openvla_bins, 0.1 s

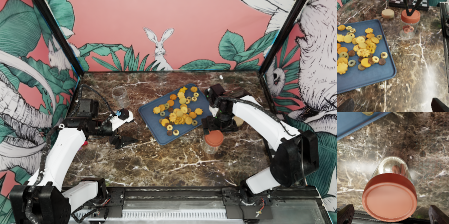R 207 86 816, -2 54 84, 99 -8 8, 93. L -145 75 761, 83 11 55, 26 79 -55, 92. Camera 871, -2 -55 -83

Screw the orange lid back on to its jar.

128 127 126 128 128 128 255 128 128 128 128 128 128 255
